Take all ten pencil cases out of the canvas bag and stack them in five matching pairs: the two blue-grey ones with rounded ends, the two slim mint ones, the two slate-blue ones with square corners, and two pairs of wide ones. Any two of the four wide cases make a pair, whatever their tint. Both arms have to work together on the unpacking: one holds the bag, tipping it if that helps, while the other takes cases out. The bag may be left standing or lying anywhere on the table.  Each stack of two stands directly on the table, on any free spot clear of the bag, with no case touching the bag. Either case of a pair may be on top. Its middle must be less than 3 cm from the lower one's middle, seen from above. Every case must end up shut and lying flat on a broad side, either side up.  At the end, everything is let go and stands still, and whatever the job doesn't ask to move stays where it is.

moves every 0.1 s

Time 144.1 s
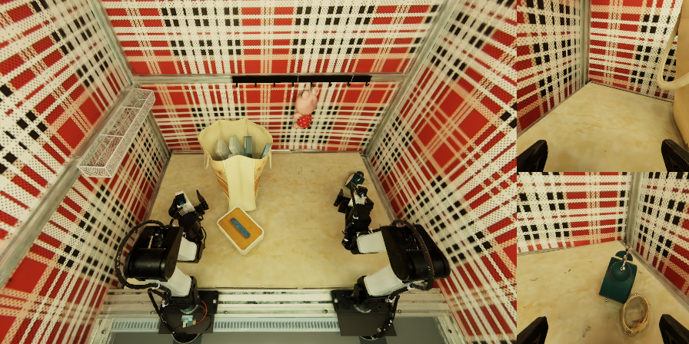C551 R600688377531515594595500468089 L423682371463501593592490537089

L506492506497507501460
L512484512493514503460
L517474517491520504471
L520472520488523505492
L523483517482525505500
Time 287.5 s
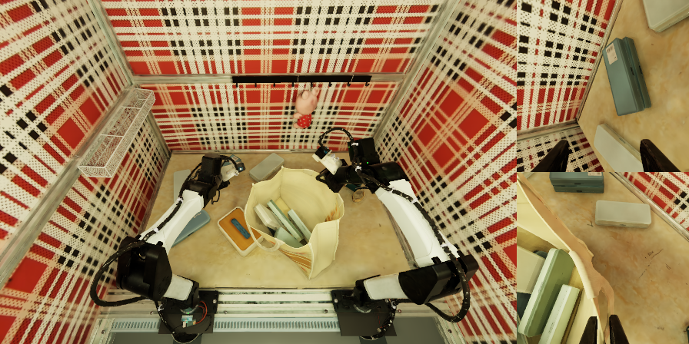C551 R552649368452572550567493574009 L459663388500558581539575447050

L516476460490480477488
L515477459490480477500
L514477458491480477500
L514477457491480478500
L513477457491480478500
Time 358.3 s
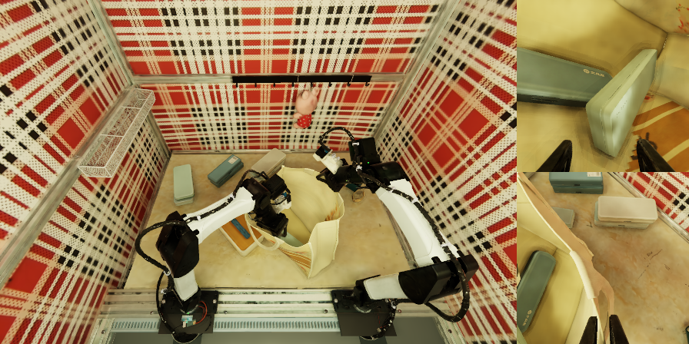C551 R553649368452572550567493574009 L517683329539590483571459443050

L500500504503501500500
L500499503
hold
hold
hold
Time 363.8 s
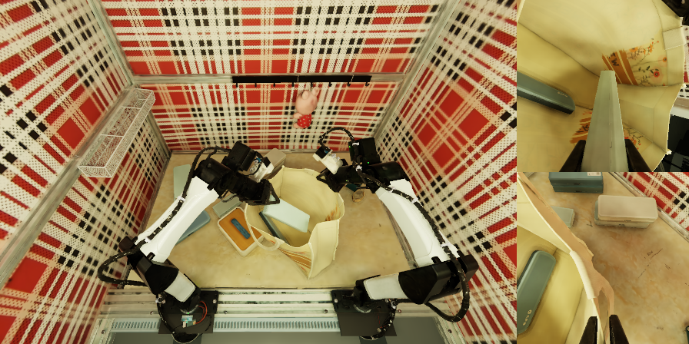C551 R553649368452572550567493574009 L511640337571570504566435463026

L473436495503491482490
L466427497504489479490
L461417499506487476490
L473434493506492481490
L474437491506492481490
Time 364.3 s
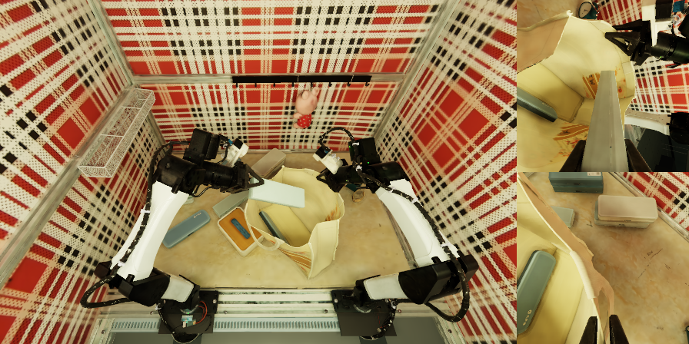C551 R553649368452572550567493574009 L499620340583553518556422471026

L484457492504496487490
L489467494504498490490
L495475493505500493490
L498480492505501495490
L498481493506501496490
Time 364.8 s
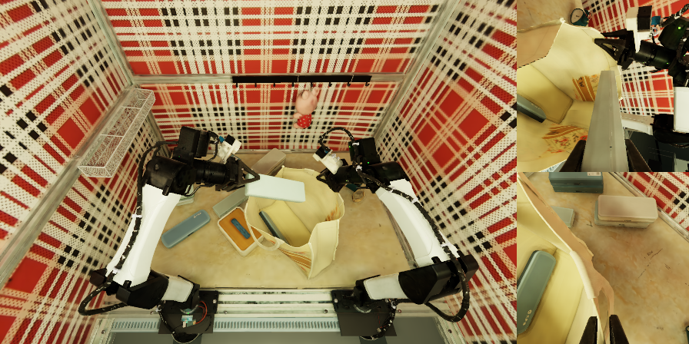C551 R553649368452572550567493574009 L496615339586548519552418475026

L497481493506500496490
L497482494506500497490
L497486495505500497490
L499491499504500498490
L500499502
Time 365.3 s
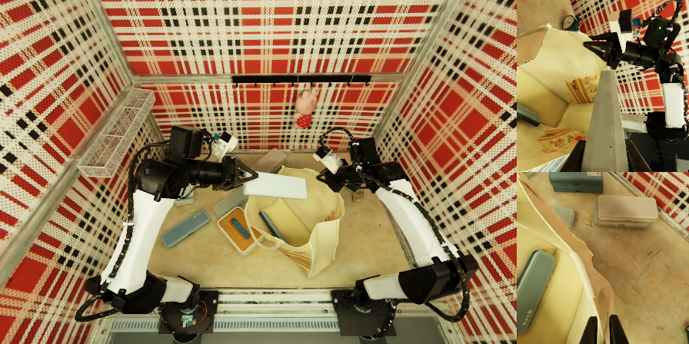C551 R553649368452572550567493574009 L495610337587543522548418470026

L501503503
L501504503
L501504503
L501505503
L501505502
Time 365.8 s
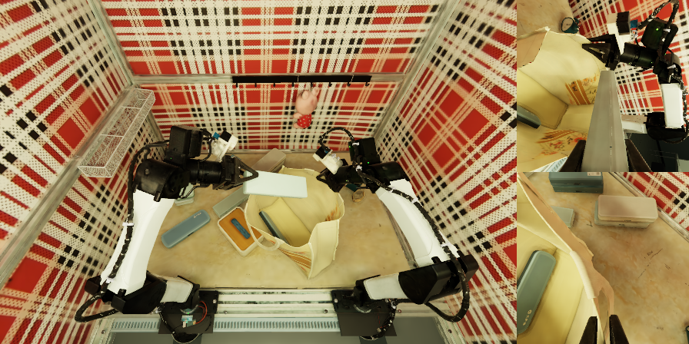C551 R553649368452572550567493574009 L495609337588543522548418469026

L501505502
L500504502
L500502501
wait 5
L488495508499495497490
L476488514499490493490
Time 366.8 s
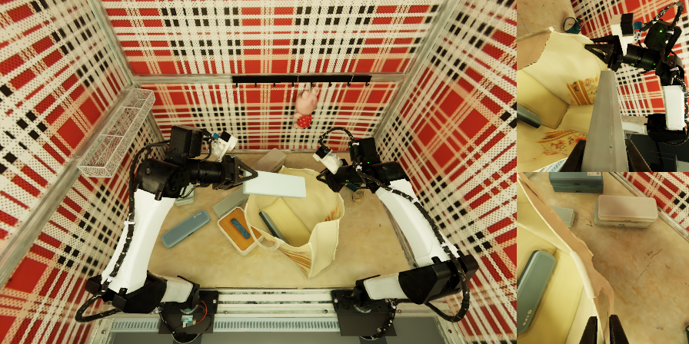C551 R553649368452572550567493574009 L493610340587543524549417472026

L472485515500488491490
L470483513501488490490
L470481511502489489490
L469481512502489489490
L470488516501489490490
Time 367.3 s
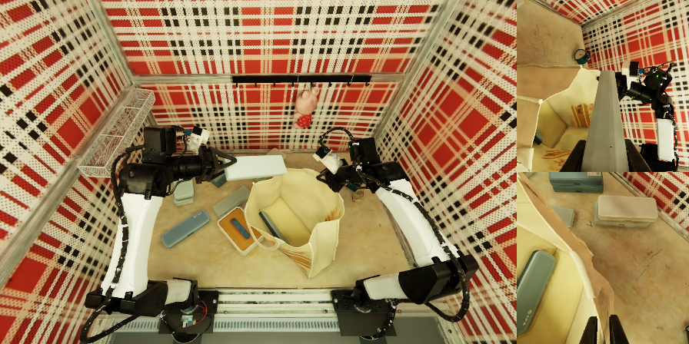C551 R553649368452572550567493574009 L480608349584536541546413484026

L472494518500490492490
L471498520500490492490
L480496513501494494490
L485504512500495496490
L488511513500495497490
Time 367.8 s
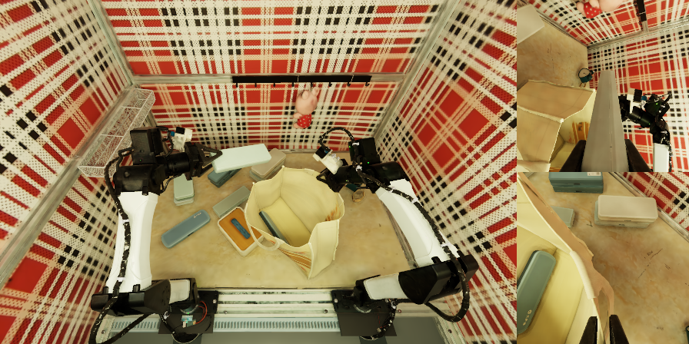C551 R553649368452572550567493574009 L469611359579533553541409495026

L485520518498493497490
L488514514499494498490
L491514512501495500490
L492518512501495501490
L490530514498494501490
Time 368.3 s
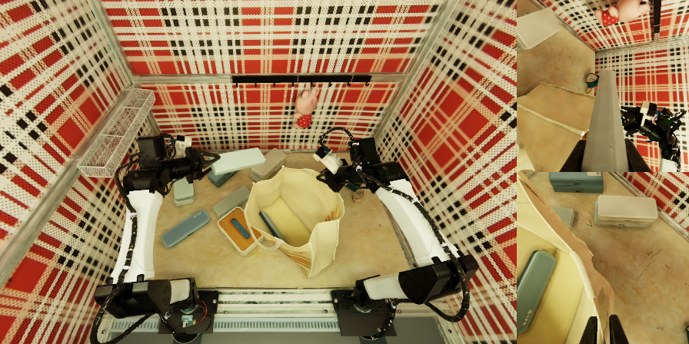C551 R553649368452572550567493574009 L465624365576535555539408504026

L491522511499495501490
R506504505498500503493 L492520511500495502490
R512509511497500505493 L492522511501495502490
R516514515496500507493 L491532513499494502490
R511511513497499506493 L492525510499495502490
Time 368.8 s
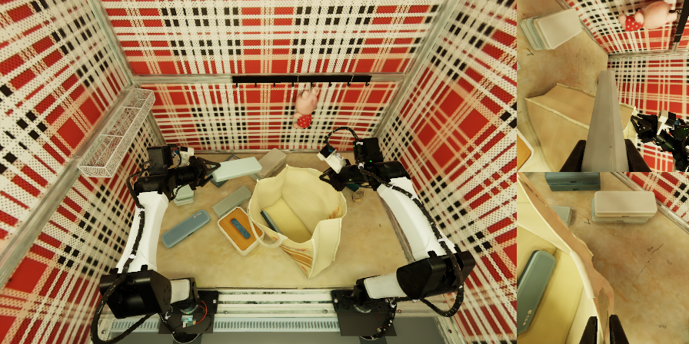C551 R557652370450572548569499573009 L463638369573540555540409513026

R510509513497497507493 L492522510500495502490
R511509514497497508493 L492523512500495502490
R516512517496498509493 L491535513498494502490
R512507513497498507493 L492528512498495502490
R512506512497499508493 L491528513498495502490
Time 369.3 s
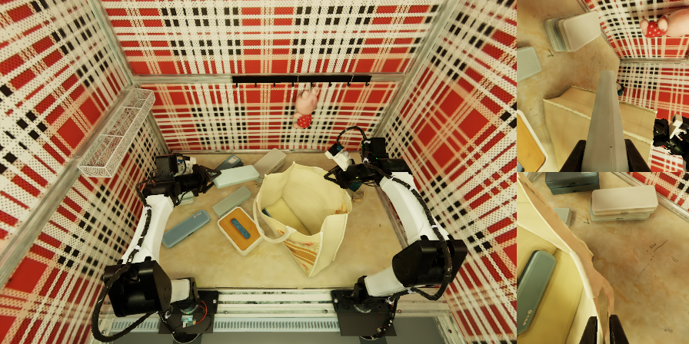C551 R563656375444570544568509572009 L461651372570544556540411520026

R514508515496498509493 L490528514499495502490
R518511518494498511493 L490536513498494502490
R513509515495497509493 L492530511498495502490
R512510514496497509493 L492529512498495502490
R513510513495497509493 L491528513499494502490
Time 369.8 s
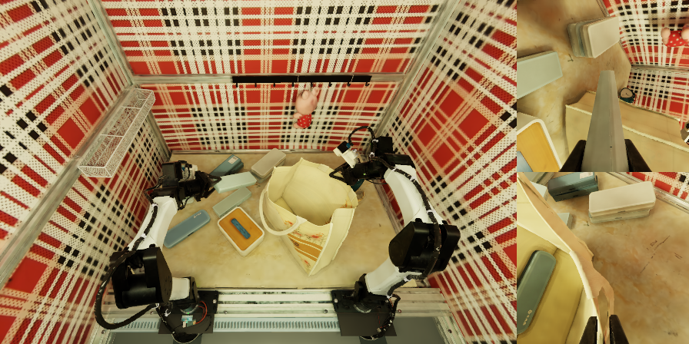C551 R570660379436566540567522571009 L459665375567548557541413527026

R516512515495497510493 L491534513498494502490
R513511513495498509493 L491530510498495502490
R511510510496498508493 L492525510499495502490
R508508509497498507493 L492518510500496502490
R508508508497498506493 L493517509500496501490
